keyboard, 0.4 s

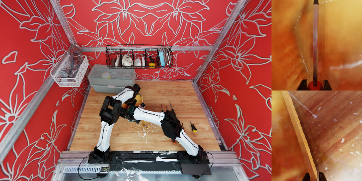R 9 830 421, 23 83 51, 77 16 -61, 9. L -73 844 537, -22 96 18, 87 28 -40, 21. Camera 890, -1 77 64, 100 1 0

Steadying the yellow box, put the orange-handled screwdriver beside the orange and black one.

R> x9 L> d2 r23 w1 x21
